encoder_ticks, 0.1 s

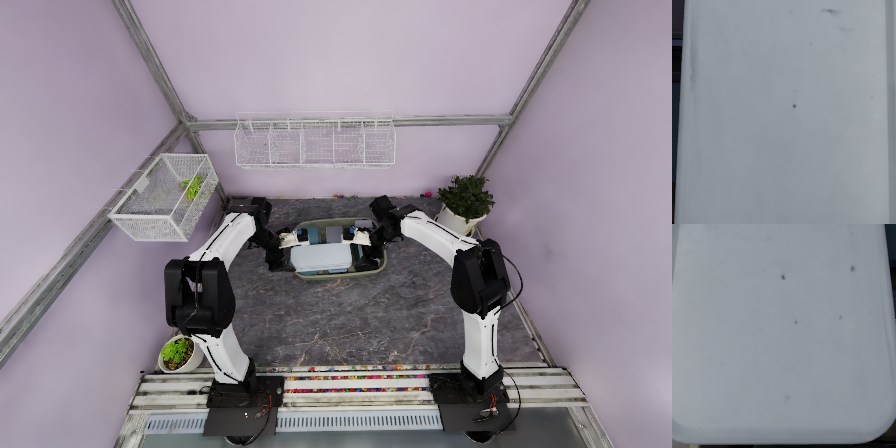R joints 26 121 100 -54 -37 -63, 374 -14 106, -6 62 -78, 100 6 -3, 89. L joints -3 107 87 -66 29 81, 358 202 124, 3 -49 -87, -100 -8 2, 88. Camera -53 57 795, 63 0 -77, -1 -100 -1
2346,3424,3184,1430,1629,1331,89,2012,3260,3037,1292,2380,2968,88

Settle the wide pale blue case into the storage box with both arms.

2366,3431,3203,1442,1632,1356,89,2012,3260,3037,1292,2379,2968,47
